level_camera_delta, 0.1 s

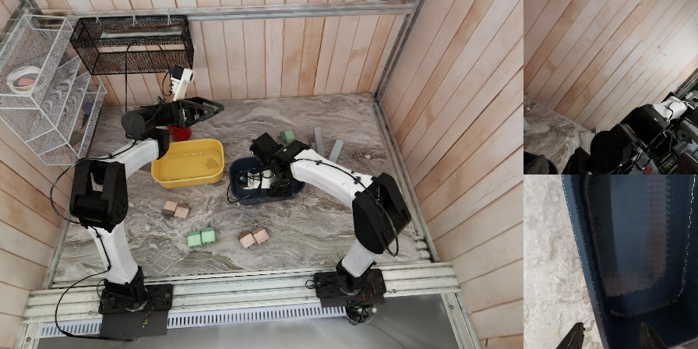R 36 839 465, -7 97 24, -2 -24 97, 42. L -126 592 557, 99 -16 -3, -13 -65 -75, 93. Camera 948, -1 85 52, 100 1 0

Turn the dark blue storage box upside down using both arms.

R496502489492488493499 L505499497501502501500
